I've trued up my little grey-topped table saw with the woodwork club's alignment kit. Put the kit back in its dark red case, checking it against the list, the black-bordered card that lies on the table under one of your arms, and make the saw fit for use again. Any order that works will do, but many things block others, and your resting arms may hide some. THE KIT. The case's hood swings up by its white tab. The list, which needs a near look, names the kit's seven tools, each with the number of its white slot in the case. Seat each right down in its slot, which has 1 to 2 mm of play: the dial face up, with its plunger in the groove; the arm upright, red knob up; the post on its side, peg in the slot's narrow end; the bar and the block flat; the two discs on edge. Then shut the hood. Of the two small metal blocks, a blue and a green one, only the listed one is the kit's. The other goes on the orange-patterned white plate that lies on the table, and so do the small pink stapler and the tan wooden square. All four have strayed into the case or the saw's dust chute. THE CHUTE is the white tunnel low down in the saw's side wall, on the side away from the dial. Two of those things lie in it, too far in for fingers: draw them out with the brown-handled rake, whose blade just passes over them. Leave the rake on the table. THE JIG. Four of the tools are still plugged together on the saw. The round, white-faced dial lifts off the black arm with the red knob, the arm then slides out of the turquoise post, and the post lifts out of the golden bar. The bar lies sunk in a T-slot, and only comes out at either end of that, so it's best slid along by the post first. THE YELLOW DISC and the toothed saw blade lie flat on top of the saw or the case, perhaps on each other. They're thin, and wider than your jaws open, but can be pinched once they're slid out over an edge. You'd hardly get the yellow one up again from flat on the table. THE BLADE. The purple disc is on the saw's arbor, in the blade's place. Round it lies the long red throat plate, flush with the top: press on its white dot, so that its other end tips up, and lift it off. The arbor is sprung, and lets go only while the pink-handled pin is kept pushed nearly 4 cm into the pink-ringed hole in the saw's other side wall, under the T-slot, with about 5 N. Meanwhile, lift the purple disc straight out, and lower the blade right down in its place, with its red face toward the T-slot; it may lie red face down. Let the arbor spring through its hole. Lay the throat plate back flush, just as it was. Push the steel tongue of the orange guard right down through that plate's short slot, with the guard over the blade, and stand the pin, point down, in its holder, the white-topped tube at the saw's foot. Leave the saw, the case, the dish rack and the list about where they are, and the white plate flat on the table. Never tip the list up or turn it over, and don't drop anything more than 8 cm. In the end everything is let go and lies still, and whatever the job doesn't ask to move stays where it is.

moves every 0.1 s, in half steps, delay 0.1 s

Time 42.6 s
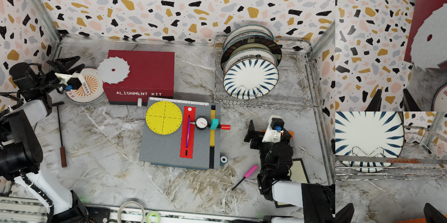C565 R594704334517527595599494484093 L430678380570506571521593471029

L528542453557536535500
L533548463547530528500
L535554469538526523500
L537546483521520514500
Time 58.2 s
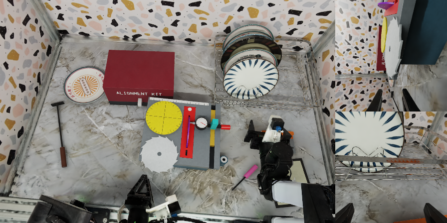C565 R594704334517527595599494484093 L489690283511523597518595475027

L480488520452474454500
L488490519449478450500
L496492520447482447500
L510482525444490433472
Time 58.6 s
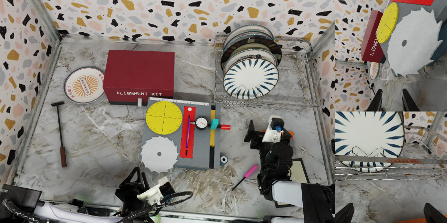C565 R594704334517527595599494484093 L485686287507541591547579461027

L523476530445496425472
L536458547456506414489
L552440560469514406500
L555424577490522411500
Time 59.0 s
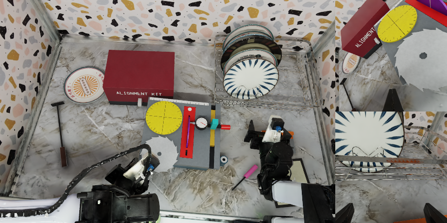C565 R594704334517527595599494484093 L482681296517557581577543453000

L562406587510530415500
L557408595530534431500
L553406602543536442500
L542420603552538455500
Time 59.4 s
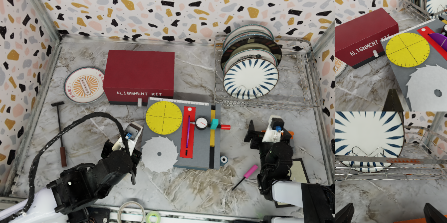C565 R594704334517527595599494484093 L481677312533549580588514455000

L532428604559538464500
L519452597560540474500
L510466591559542483500
L503488574553544487500
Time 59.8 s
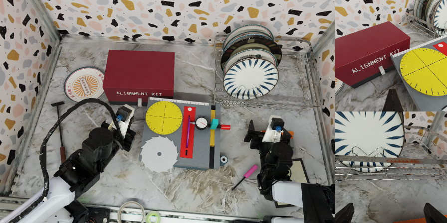C565 R594704334517527595599494484093 L477683330541537583587511453000

L498498560551544489500
L496520543541544486500
L495542533531542487500
L505552530519536484500
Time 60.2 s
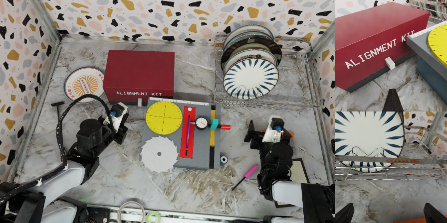C565 R594704334517527595599494484093 L469703339548538579583508445000

L517552533510532483500
L536526545511526485500
L546502564515520487500
L551468572523516490500
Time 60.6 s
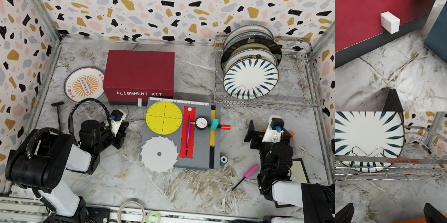C565 R594704334517527595599494484093 L468723341555546570580497439000

L549474554517514492500
L537474529514512495500
L524474520514510495500
L515474515512508495500
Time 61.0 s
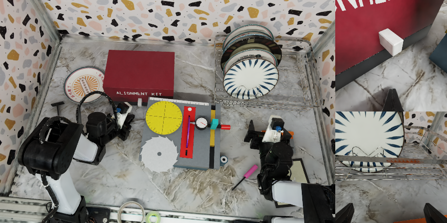C565 R594704334517527595599494484093 L473723348558543569577498437000

L513474515512508495500
L513474515512508495500
L513474515512508495500
L513474513512508495500
L513476507512508495500
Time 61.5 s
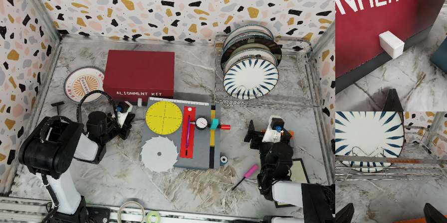C565 R594704334517527595599494484093 L473723349559542569577498436000

L511480505510506497500
L507484505508504497500
L503488506506502499500
L500490504
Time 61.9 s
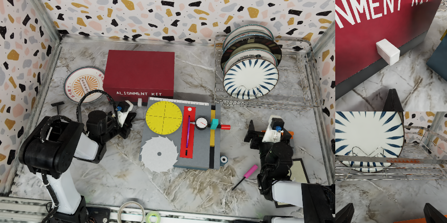C565 R594704334517527595599494484093 L474721350561539569575498434000

L500496500
hold
hold
hold
hold
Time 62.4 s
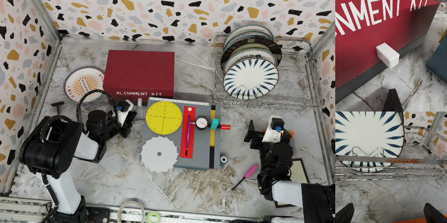C565 R594704334517527595599494484093 L475720350562538569575499434000

L507502509498498500500
L514504519
L521504528
L523512532494496501500
L518516524490494501500
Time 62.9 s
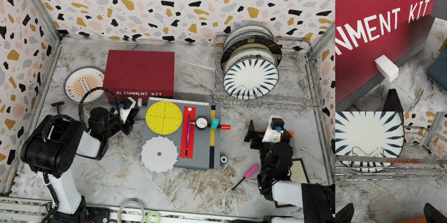C565 R594704334517527595599494484093 L478718353563536569574501432000

L514516519488494501500
L505510508486494501500
L500500504488496501500
L498484504490496499500
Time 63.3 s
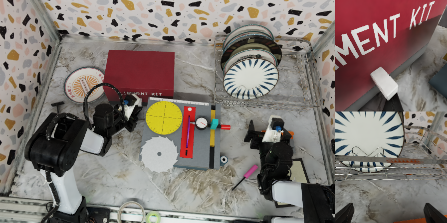C565 R594704334517527595599494484093 L480719355563537568573501432000

L496466504490496499500
L497446508494496497500
L497426516499496494500
L501408528505498491500
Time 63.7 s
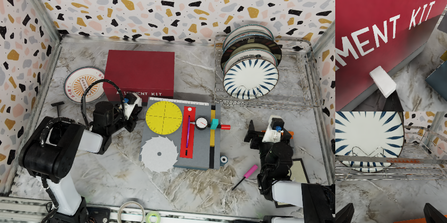C565 R594704334517527595599494484093 L480717354562543565573497432000

L501390538513498489500
L499374554519494488500
L494356567527492485500
L492342583533486485500
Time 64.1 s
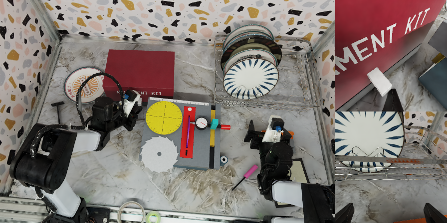C565 R594704334517527595599494484093 L481715353563549560572491432000

L487328596541480486500
L484324606543474488500
L478326608541470490500
L474334611538466495500
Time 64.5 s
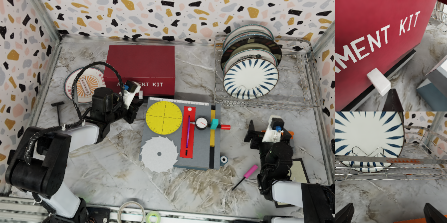C565 R594704334517527595599494484093 L482706358564547560572488432000

L470346609534462497500
L466358608528460499500
L463372604522458502500
L463388602516458503500
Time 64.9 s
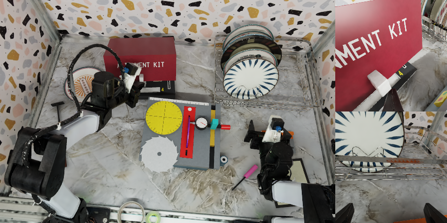C565 R594704334517527595599494484093 L483692369561542567576493436000

L465410598510460503500
L468434593504464504500
L472450589500466504500
L474464585496466504500
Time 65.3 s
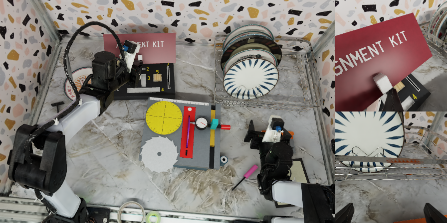C565 R594704334517527595599494484093 L482678382552538576583498445000

L475474583494468505500
L479484580492470503500
L481490578492472503500
L485496576492476503500
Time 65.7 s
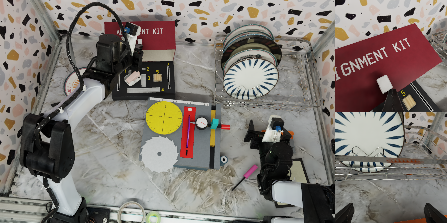C565 R594704334517527595599494484093 L482673395543539581588499453000

L489500573492478503500
L489504559492484501500
L492506547494488501500
L491504537494490501500
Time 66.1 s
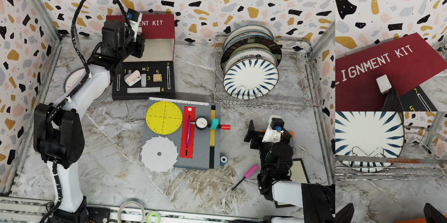C565 R594704334517527595599494484093 L482671406537540584591500459000

L491502535498490498500
L490502525498492498500
L489506515496492498500
L487506509496492498500
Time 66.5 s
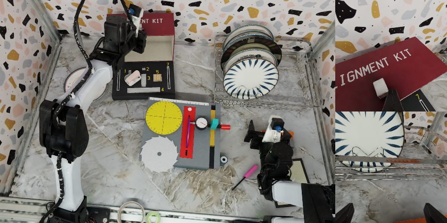C565 R594704334517527595599494484093 L483671410537540584591500459000

L487506509496492498500
L485506509496490498500
L485506509496490498500
L487506507496492500500
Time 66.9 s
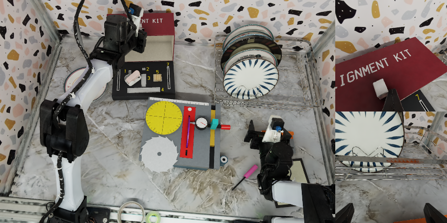C565 R594704334517527595599494484093 L483670410537540584591500459000

L486506505498494500500
L486506503498494502500
L488506503498494502500
L488506503498494502500
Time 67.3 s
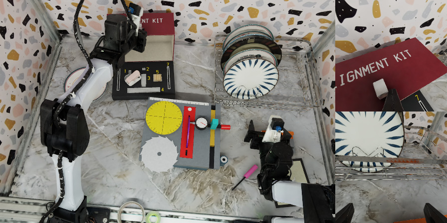C565 R594704334517527595599494484093 L483670411537540584592499460000

L488506503
L488506503
L490504503
L492502503
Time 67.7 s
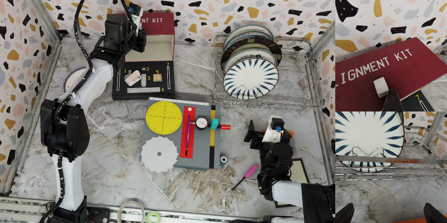C565 R594704334517527595599494484093 L482671411536541584592499461000

L494502503
hold
L514494497502506498500
L520492494504508498500
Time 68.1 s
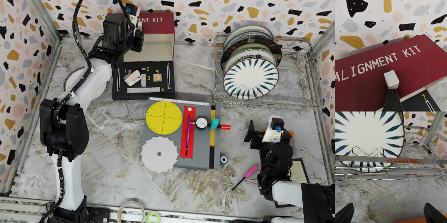C565 R594704334517527595599494484093 L479672412531542585594500466000

L522492494504508498500
L522492494502508498500
L513488485502506498500
L500486478502502498500
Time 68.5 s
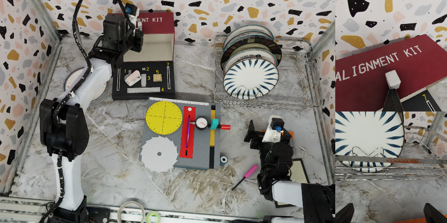C565 R594704334517527595599494484093 L479672412531542585594500466000

L484492473496486498535
L471496469490474501535
L465498469482452504523
L465502469474436506500
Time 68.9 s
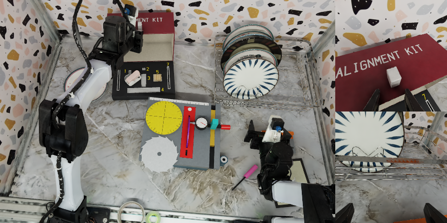C565 R594704334517527595599494484093 L477673411527543586596499471034

L477494472476434506500
L486488479478438506500
L500494496486458503500
L509506505490474503500
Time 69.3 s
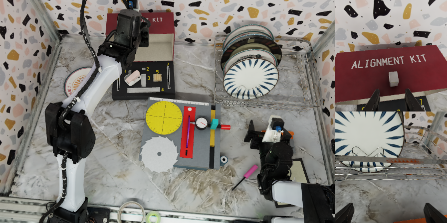C565 R594704334517527595599494484093 L479665409505546588600498495034

L502522498488484505500
L493524495490490505500
L487520491490492505500
L487516491492494505500
